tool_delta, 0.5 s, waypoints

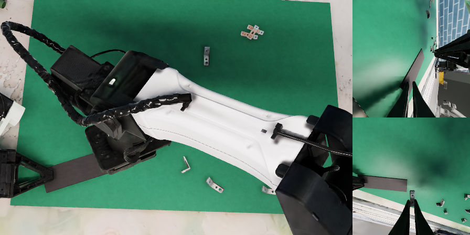R -14 803 216, -2 100 -3, 90 3 43, 7. L -140 835 189, 85 52 10, 53 -83 -17, 7. Camera 854, 7 94 32, 100 -7 0

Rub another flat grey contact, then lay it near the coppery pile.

R503462527505501526493 L485479501512497492501
